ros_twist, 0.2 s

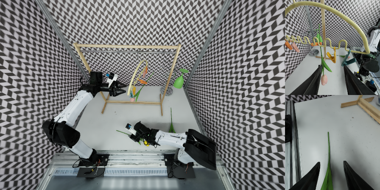R 171 42 70, 27 69 -67, 93 -37 0, 57. L 374 75 359, 5 -99 -16, -100 -6 7, 56. Camera -40 -53 795, 63 1 -77, 0 -100 -1

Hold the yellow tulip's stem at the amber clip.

right_twist: {linear: {x: -0.010, y: 0.008, z: -0.022}, angular: {x: -0.04, y: 0.02, z: -0.01}}
right_gripper: {position: 0.056}
left_twist: {linear: {x: 0.000, y: 0.000, z: 0.000}, angular: {x: 0.00, y: 0.00, z: 0.00}}
left_gripper: {position: 0.056}
